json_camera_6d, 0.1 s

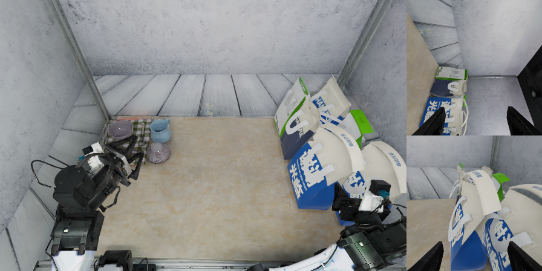R 437 156 660, 15 -62 77, 99 8 -13, 79. L -185 35 620, 47 -66 58, -1 -66 -75, 70. Camera 870, -1 -66 -75
{"right": {"position": [0.437, 0.156, 0.660], "rotation": [-0.017, -0.779, -0.626, 0.989, 0.080, -0.126], "gripper": 0.079}, "left": {"position": [-0.185, 0.035, 0.620], "rotation": [-0.881, -0.348, 0.321, -0.011, -0.662, -0.749], "gripper": 0.070}}

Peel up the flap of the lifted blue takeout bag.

{"right": {"position": [0.432, 0.155, 0.658], "rotation": [0.026, -0.779, -0.626, 0.991, 0.101, -0.085], "gripper": 0.079}, "left": {"position": [-0.185, 0.035, 0.620], "rotation": [-0.881, -0.348, 0.320, -0.011, -0.662, -0.749], "gripper": 0.070}}
